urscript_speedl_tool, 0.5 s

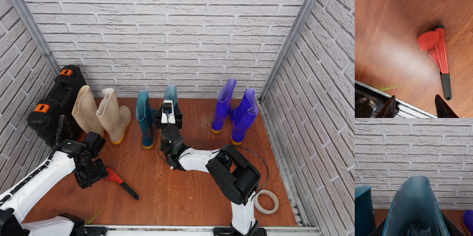R -25 625 556, 2 -12 99, 100 -2 -2, 59. L -309 779 299, -2 100 3, 83 1 56, 51. Camera 892, 1 78 62, 100 -1 0

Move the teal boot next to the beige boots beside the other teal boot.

speedl(in_tool([-0.018, 0.000, -0.003, 0.00, 0.00, -0.01]), a=5) # right
rq_move(206) # right
speedl(in_tool([0.000, 0.000, 0.000, 0.00, 0.00, 0.00]), a=5) # left
rq_move(115) # left
